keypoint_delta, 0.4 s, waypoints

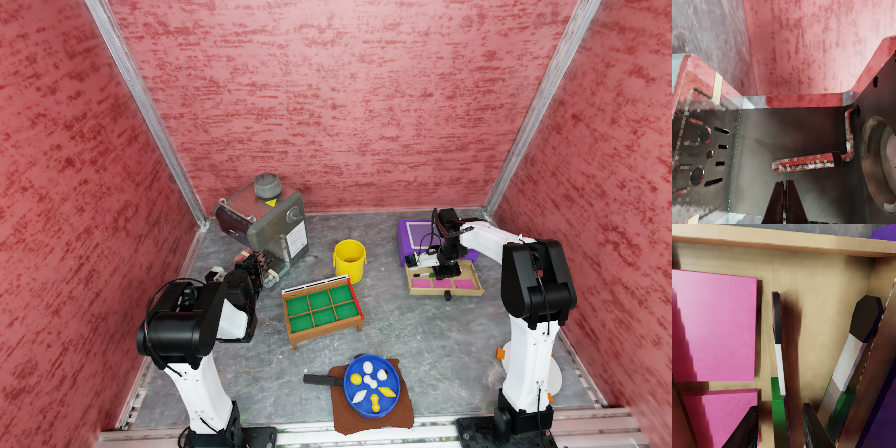R 313 767 532, 0 99 14, -6 -14 99, 26. L -264 685 536, -12 14 98, 7 -99 15, 0. Camera 803, -1 71 70, 100 2 0

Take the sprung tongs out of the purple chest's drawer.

R500500500499497526502504475
